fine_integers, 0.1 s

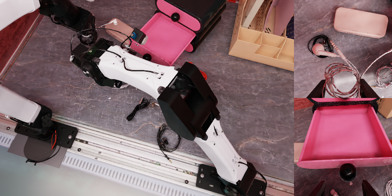R 287 63 110, 76 -32 -57, -40 -92 0, 51. L 332 263 146, 37 -10 -93, -22 -98 1, 48. Camera -89 -65 704, 39 11 -92, 27 -96 0
28719,6275,10966,25752,-5343,13532,5131,33196,26253,14641,30107,-3305,5910,4779

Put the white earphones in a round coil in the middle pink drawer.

26906,6224,13333,26015,-4453,13424,5168,33196,26253,14641,30123,-3335,5906,3132
